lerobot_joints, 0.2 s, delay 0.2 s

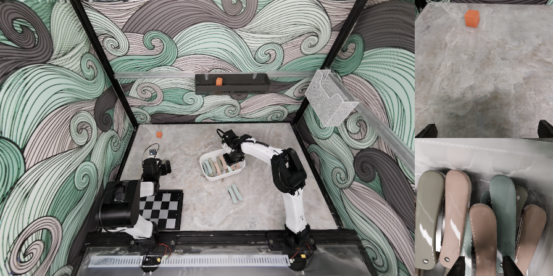R joints 31 123 94 -50 1 6, 392 -73 42, 18 9 -98, 42 -91 0, 35. L joints 4 89 24 34 -3 -3, 379 332 63, 85 9 -52, 11 -99 1, 93. Camera -125 58 876, 64 0 -76, -1 -100 -1
{"right_j1.pos": 30.7, "right_j2.pos": 122.6, "right_j3.pos": 93.8, "right_j4.pos": -49.6, "right_j5.pos": 1.1, "right_j6.pos": 6.1, "right_grip.pos": 38, "left_j1.pos": 3.7, "left_j2.pos": 89.3, "left_j3.pos": 24.0, "left_j4.pos": 33.7, "left_j5.pos": -2.7, "left_j6.pos": -2.7, "left_grip.pos": 100}

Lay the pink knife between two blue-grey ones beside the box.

{"right_j1.pos": 30.7, "right_j2.pos": 122.7, "right_j3.pos": 92.0, "right_j4.pos": -47.0, "right_j5.pos": 1.2, "right_j6.pos": 6.0, "right_grip.pos": 38, "left_j1.pos": 3.7, "left_j2.pos": 89.3, "left_j3.pos": 24.0, "left_j4.pos": 33.7, "left_j5.pos": -2.7, "left_j6.pos": -2.7, "left_grip.pos": 100}
